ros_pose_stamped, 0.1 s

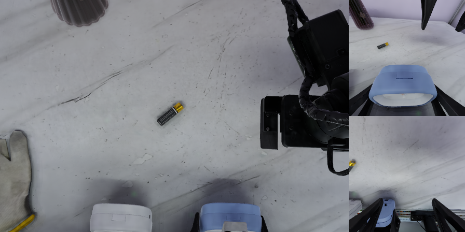R 260 -181 112, 1 0 -100, 0 -100 0, 94. L 125 -82 54, 89 -3 -45, -1 -100 4, 94. Camera 154 0 753, 19 1 -98, 4 -100 0
right_pose: {position: {x: 0.2602, y: -0.1811, z: 0.1123}, orientation: {x: -1.000, y: 0.000, z: -0.003, w: 0.002}}
right_gripper: {position: 0.0944}
left_pose: {position: {x: 0.1247, y: -0.0815, z: 0.0537}, orientation: {x: 0.850, y: 0.006, z: 0.526, w: 0.019}}
left_gripper: {position: 0.0936}

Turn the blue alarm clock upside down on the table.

right_pose: {position: {x: 0.2603, y: -0.1812, z: 0.1124}, orientation: {x: -1.000, y: 0.000, z: -0.003, w: 0.002}}
right_gripper: {position: 0.0948}
left_pose: {position: {x: 0.1235, y: -0.0808, z: 0.0601}, orientation: {x: 0.854, y: 0.003, z: 0.520, w: 0.013}}
left_gripper: {position: 0.0948}
